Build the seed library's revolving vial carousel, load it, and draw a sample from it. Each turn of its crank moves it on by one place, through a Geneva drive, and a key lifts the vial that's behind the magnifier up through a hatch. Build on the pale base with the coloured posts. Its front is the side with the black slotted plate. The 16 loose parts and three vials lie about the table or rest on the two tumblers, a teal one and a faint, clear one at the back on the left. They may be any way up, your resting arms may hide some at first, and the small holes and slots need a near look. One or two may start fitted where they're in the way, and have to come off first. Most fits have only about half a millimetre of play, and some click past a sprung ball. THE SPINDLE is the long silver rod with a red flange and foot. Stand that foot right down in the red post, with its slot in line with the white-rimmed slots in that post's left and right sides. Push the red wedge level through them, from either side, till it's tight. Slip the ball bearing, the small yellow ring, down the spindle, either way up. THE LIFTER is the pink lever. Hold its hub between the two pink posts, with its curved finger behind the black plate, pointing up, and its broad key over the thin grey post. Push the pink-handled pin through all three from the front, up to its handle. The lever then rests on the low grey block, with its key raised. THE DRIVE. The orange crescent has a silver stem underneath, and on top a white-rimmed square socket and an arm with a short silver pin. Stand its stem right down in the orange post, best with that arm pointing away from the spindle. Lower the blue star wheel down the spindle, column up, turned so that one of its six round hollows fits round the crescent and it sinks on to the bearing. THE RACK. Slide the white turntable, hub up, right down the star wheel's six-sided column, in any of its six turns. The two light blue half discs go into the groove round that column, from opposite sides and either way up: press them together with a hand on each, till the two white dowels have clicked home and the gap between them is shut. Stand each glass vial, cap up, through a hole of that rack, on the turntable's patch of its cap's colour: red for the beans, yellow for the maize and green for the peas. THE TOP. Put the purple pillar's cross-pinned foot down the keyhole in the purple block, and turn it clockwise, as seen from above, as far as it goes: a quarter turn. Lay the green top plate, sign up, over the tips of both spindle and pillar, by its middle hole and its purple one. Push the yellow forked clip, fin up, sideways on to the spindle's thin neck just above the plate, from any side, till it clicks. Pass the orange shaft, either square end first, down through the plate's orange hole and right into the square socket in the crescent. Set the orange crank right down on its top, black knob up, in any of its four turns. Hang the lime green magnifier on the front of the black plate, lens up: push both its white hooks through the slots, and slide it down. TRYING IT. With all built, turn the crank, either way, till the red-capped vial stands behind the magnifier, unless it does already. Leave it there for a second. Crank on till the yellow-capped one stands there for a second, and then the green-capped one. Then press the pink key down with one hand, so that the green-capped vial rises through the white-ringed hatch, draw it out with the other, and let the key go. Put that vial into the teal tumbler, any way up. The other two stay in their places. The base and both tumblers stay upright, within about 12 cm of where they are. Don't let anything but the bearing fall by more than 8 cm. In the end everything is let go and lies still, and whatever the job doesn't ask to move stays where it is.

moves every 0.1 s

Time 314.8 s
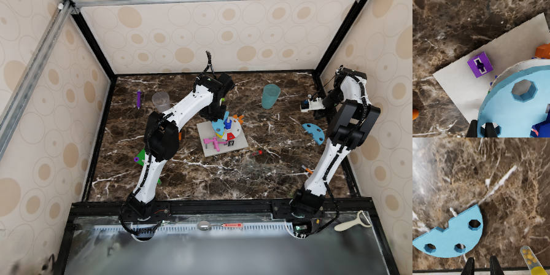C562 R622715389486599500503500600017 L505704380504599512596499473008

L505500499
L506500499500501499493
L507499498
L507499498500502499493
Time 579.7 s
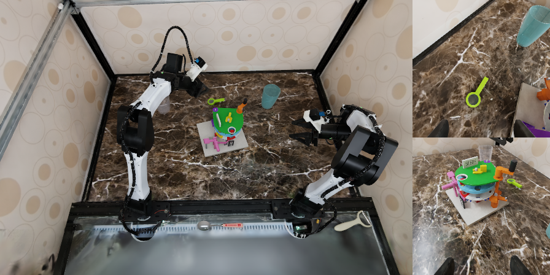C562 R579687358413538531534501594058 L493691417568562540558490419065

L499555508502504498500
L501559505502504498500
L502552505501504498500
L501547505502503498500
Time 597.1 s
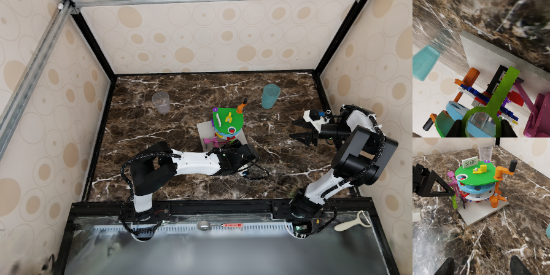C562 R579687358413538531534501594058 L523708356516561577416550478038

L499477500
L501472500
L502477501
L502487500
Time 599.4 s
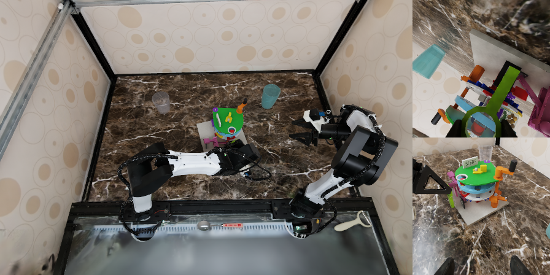C562 R579687358413538531534501594058 L524704354518561577416550479038

L497519501
L496518504
L496519503
L496519502
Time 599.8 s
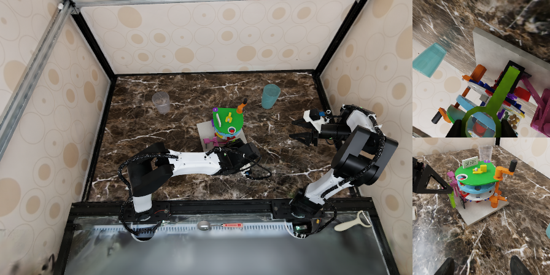C562 R579687358413538531534501594058 L525704355518560578417552479038

L496520500498501503490
L497520498498501503490
L496520497498501503490
L496521497497501503490
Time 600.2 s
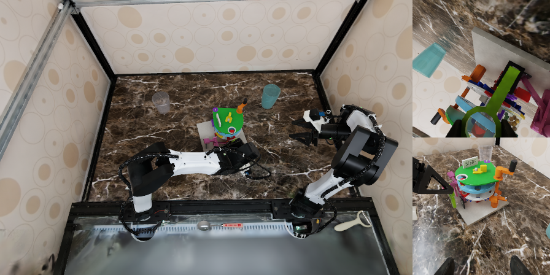C562 R579687358413538531534501594058 L524705355518561577417551479038

L497518498498501503490
L499510499
L500502500
hold
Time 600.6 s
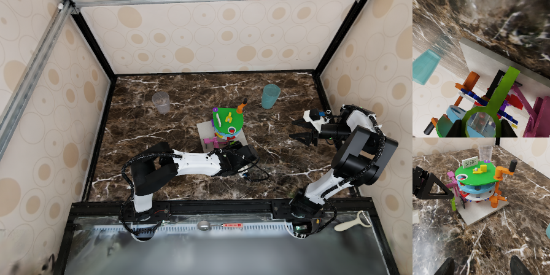C562 R579687358413538531534501594058 L524709355518562576415549479038

hold
hold
hold
L498498502501500499490
L497496504502500497490
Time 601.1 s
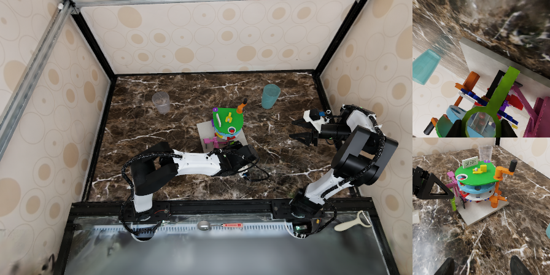C562 R579687358413538531534501594058 L524709355518562576416549479038

L497495505503501496490
L498492505504501495490
L499492504503501497490
L500492502
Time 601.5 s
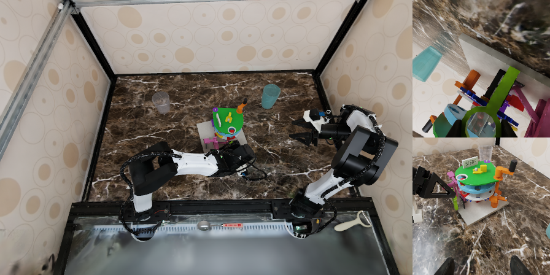C562 R579687358413538531534501594058 L523710357520560578417552481038

L500492501
L501492500
L501492500
L501492500
L501493500
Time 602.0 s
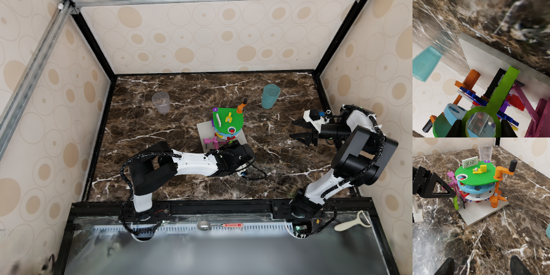C562 R579687358413538531534501594058 L523709357520559578416552482038

L501493500
L501494500
L501497500
hold
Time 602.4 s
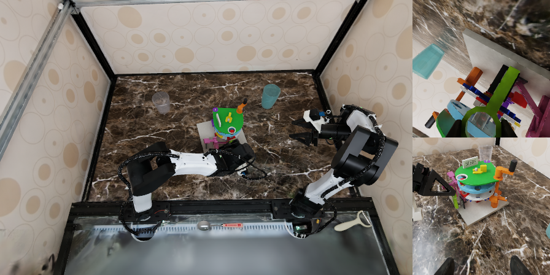C562 R579687358413538531534501594058 L523708357521559578417553482038

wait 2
L500500501
L500500503500499499490
L499500504
L499500505
L499500504
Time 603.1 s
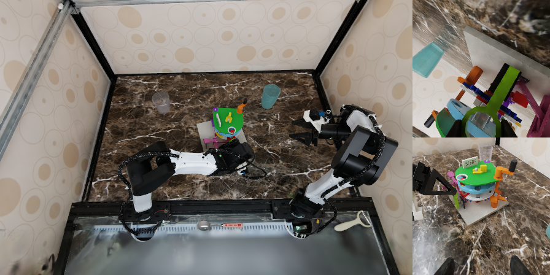C562 R579687358413538531534501594058 L522707358520558579418554481038

L500501502
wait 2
L501501502
L500501503499499501490
L500501505
L500501506500498500490
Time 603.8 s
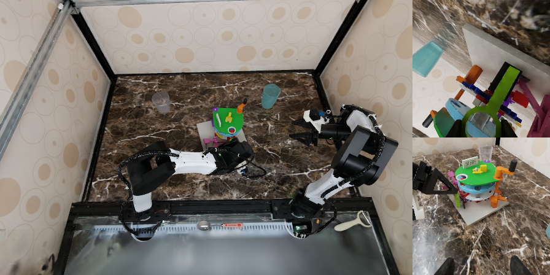C562 R579687358413538531534501594058 L522707359520558579418554481038

L501501506
L501500507
L500501509500497500490
L500500511500497500490
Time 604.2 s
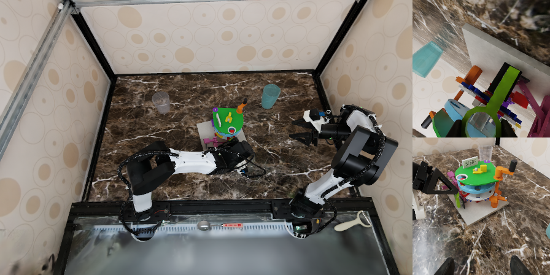C562 R579687358413538531534501594058 L522708359521559578418554481038

L500500511501497500490
L500499510501497501490
L499501508501497501490
L499501507501497502490
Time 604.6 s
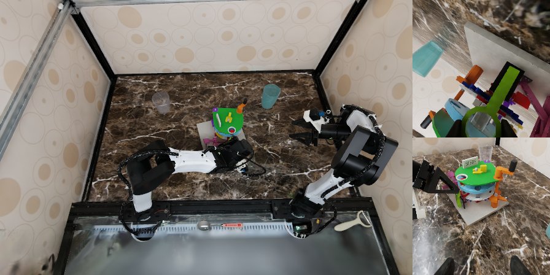C562 R579687358413538531534501594058 L522707360521559578419555480038

L499501507501497502490
L499501508501497502490
L499501507501497501490
L500501504
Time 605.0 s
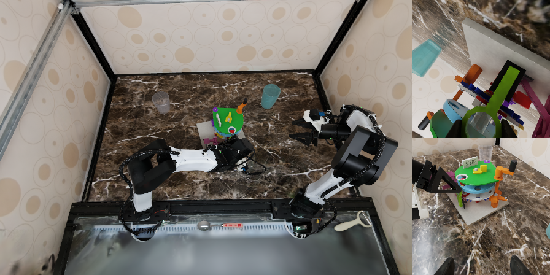C562 R579687358413538531534501594058 L522708361519559578418554479038

L500500502
L500500502
hold
hold
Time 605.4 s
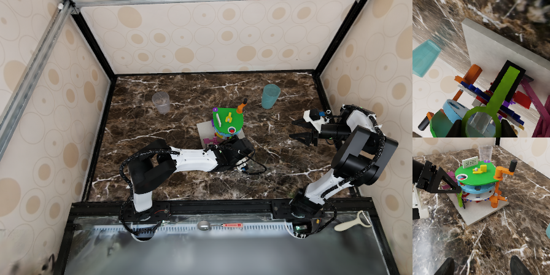C562 R579687358413538531534501594058 L522708361519560578418553479038

hold
L500501502
L500503501
L500504501501499501490
L500505501
L500506501
L501508501
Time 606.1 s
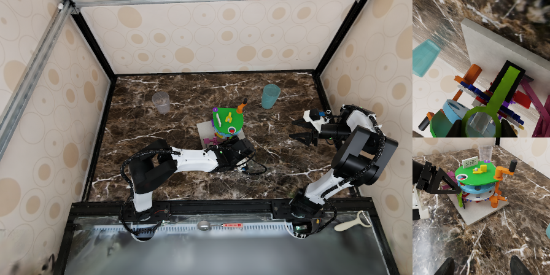C562 R579687358413538531534501594058 L522708361518559579418553479038

L500508501
L500507501
L500507501
L500507501
L500507501
L500507501
L500507501
L500507501
L500504500501500501490
L500501500503500501490
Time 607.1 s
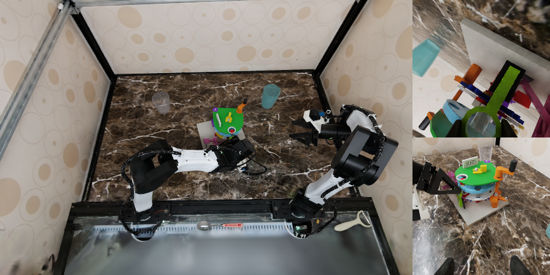C562 R579687358413538531534501594058 L522708361518559579418553479038

L500501500504500501490
L500502500505500501490
L500502500505500501490
L500503500504500501490
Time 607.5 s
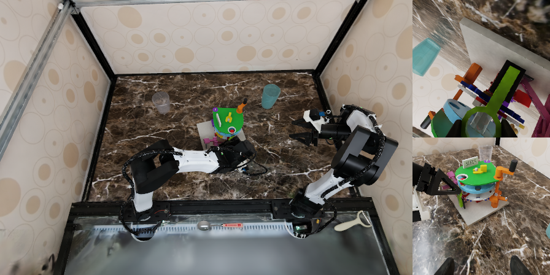C562 R579687358413538531534501594058 L522708361517557580417552480038

L500504500503500501490
L500506500
L500507500
L500509500
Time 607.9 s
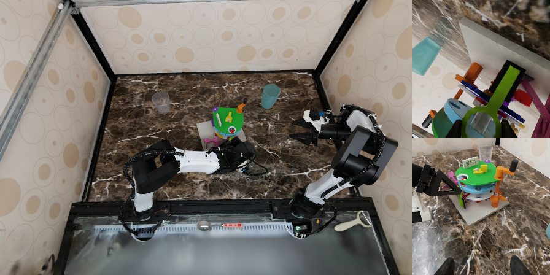C562 R579687358413538531534501594058 L523708361516556581417552481038

L500509499
L499509499
L499508499
L499508499
L499508498
L499508498
L499508499
L499508499
L499508498500501501514
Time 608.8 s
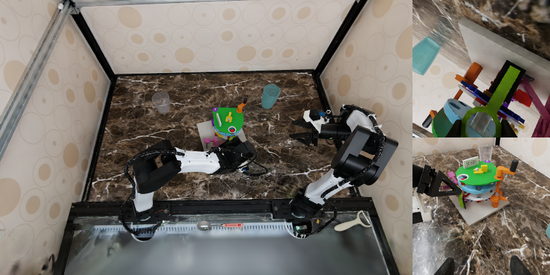C562 R579687358413538531534501594058 L523708361516555582417552481038

L499508498500501501513
L499508498500501501512
L498507497
L497505496499502502500
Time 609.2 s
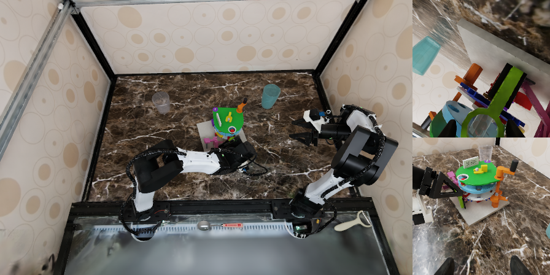C562 R579687358413538531534501594058 L523709362516554582417553481050

L498503497
L499502497
L500500498
L501499498
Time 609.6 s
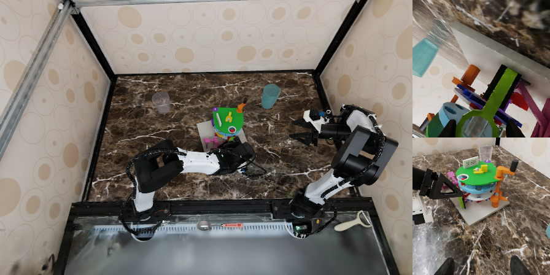C562 R579687358413538531534501594058 L522710361516555582416551482050

L501499498
L501499498
L501499498
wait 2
R492498507497504496500 L499494491
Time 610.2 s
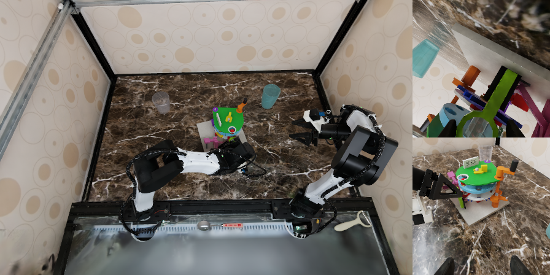C562 R579687359413538532535502594058 L522710361516555582416551482050

R484496514494508493500 L497489483500502499500
R476493520491512489500 L494478475498500498500
R475493526490516487500 L493468470497497496500
R487497525491516490500 L494471478497495496500
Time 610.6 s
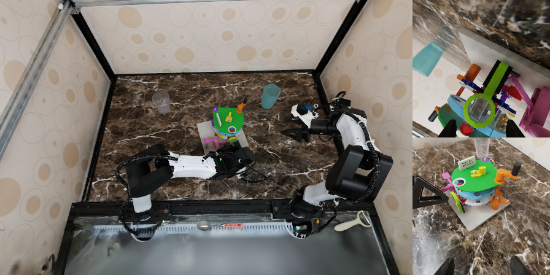C562 R569684361419548533540503592058 L521706353519557580416552483050

R490500530489519489500 L493466491494491491500
R488500533488520488500 L492460501491488487500
R491499528492516489500 L494466504493490488500
R489492531495518488494 L492469506490489486495
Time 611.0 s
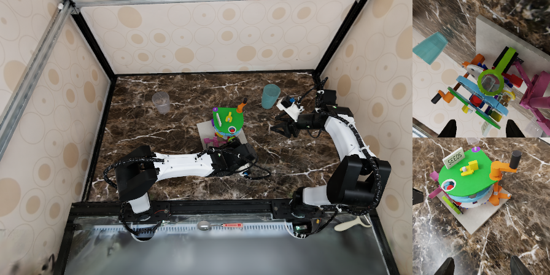C562 R562686365426560532549513586058 L520697352519560578422557474050

R489486536496520486494 L489478506487488485495
R481480540496521484495 L490485506484485484495
R479479542496522483500 L493486504483484483500
R482485544494524483500 L495488502482483482500
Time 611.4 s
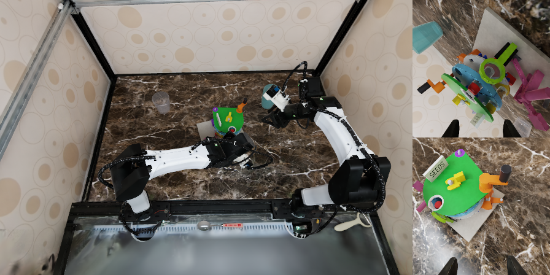C562 R553682373442574535562512577051 L517693354517569571436562455044

R484490542492525483500 L494491502481483483500
R484491539491525483500 L493493503481482483495
R483489537492525483500 L493495503481482483495
R484488533493524484494 L494496502481482483495
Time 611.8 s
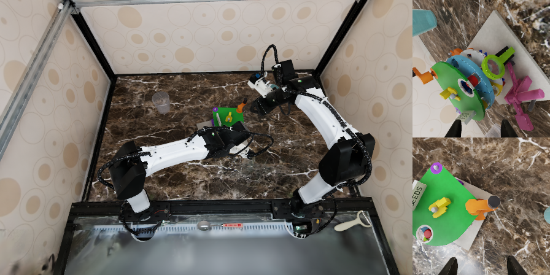C562 R543681383461586533576510564050 L514692355517577561455561435039

R485489530494523485494 L494497502481482484500
R491491524495520487500 L495496503481482483500
R495493519497516489500 L495497504481483483500
R502495512499512492500 L495498504481483483500
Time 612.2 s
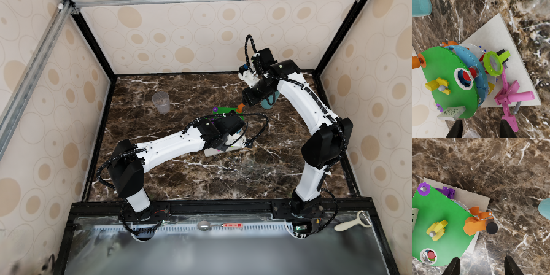C562 R538679389476592530585506553046 L512692356520584551474555421037

R504495509502508495500 L496497503481483484500
R504494508504505497500 L498495503481483483493
R501492511505504499500 L498494503481483483493
R499492512506503499500 L498496503480483483495
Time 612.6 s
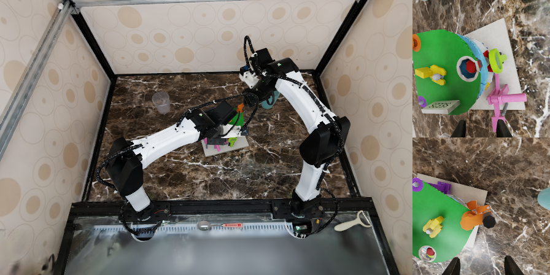C562 R539680388481594527588504548046 L509692357525589539498540409031

R498491514507502500500 L497496503480483483500
R498493512506501500500 L499496503481483483500
R497495510505501500500 L499496503481484483500
R497497508504500501500 L500495504481484483495
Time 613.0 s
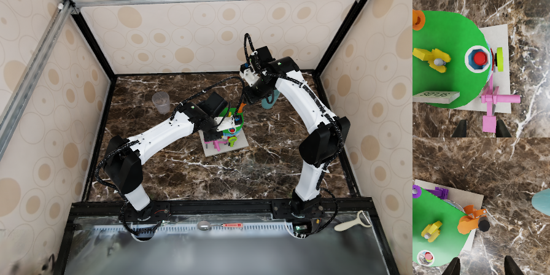C562 R539678390482593531588502547046 L506692359533590528520523405029

R498498505 L500494504481484483495
R499499503 L500494504481484483495
L500494504481484483500
L500494504480484483500
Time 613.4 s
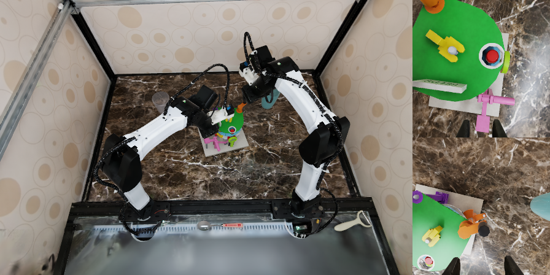C562 R538678391481593533588501547046 L504691361542589520538502408023

L500496504480485482500
L501497503480485482495
L501499502480485483495
L501501501480485483495
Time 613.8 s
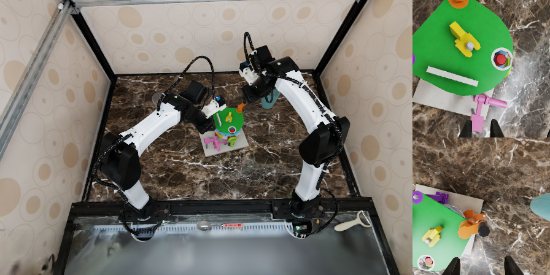C562 R538678391481593533588501547046 L502690362553584513552480417018

L501501502480485482500
L501501503480485482500
L502499504481485482500
L503497505481485481495
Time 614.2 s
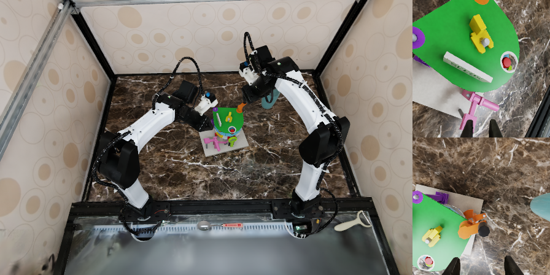C562 R538678391481593533588501547046 L500691363562578508561458432015

L503497504481485481495
L503497505482485481500
L503496505482485481500
L503494505483485481500
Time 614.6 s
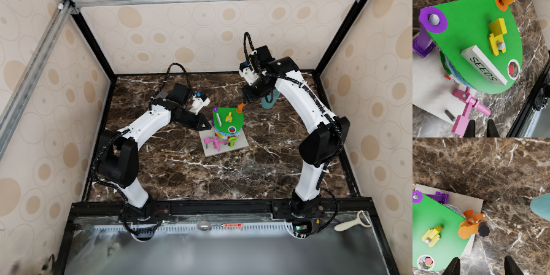C562 R538678391481593533588501547046 L499693364572569506563438453012

L503492506483485480500
L502491506484485480500
L502489506485485480500
L498499510485487481495
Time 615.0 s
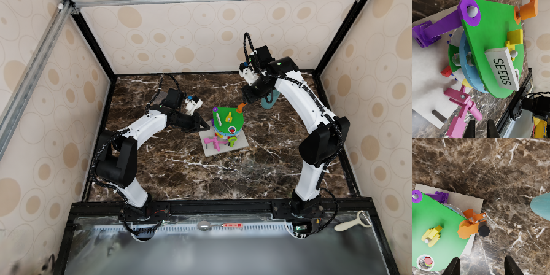C562 R538678391481593533588501547046 L498696366580560508560423477010

L494510514486490482495
L494512514489493485500
L498524510490496487500
L502532505491498489500
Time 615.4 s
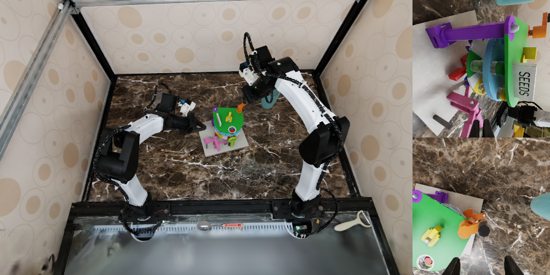C562 R538678391481593533588501547046 L495702369585551510552415492004

L503538504491498489500
L503527505494499491500
L503524506495499491496
L504520506497499491500
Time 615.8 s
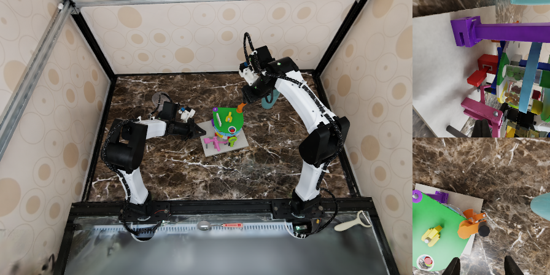C562 R538678391481593533588501547046 L495712370588547509548412501000

L504523505496499491500
L508522502496500493500
L513514503498500494500
L515507503500501495500
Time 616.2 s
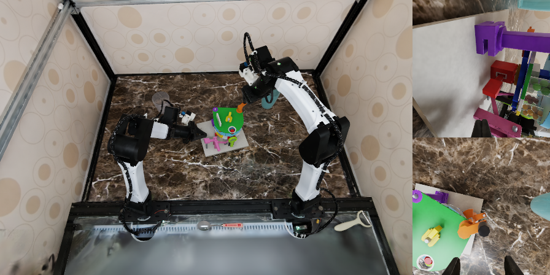C562 R538678391481593533588501547046 L496719371589544510544410506000

L515505502500502496500
L512505500499502497500
L510506500
L511504502
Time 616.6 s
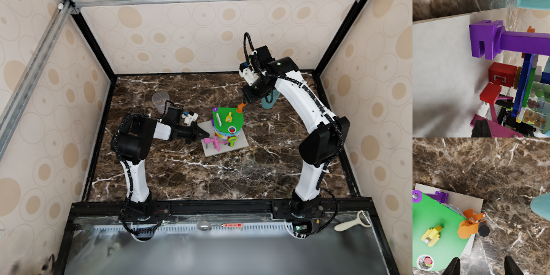C562 R538678391481593533588501547046 L499720371590543509542410505000

L512505502
L513505502
L511505504
L508503505
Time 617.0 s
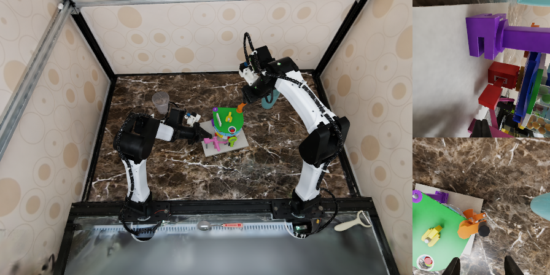C562 R538678391481593533588501547046 L502721370590542508542409506000

L505502506
L504501506
L504501506
L504502505
